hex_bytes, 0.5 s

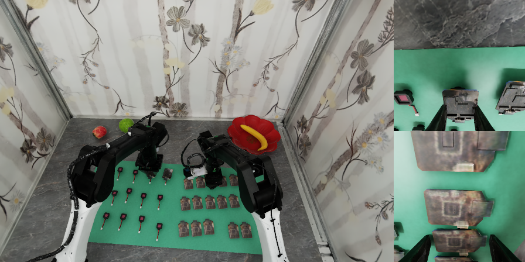R 92 858 492, 1 100 -1, -13 1 99, 69. L -162 842 513, -1 100 -5, 100 1 -8, 33. Camera 874, 3 74 67, 100 -4 0

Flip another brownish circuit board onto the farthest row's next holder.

80180480380280180F46B8267ED802800800800C40
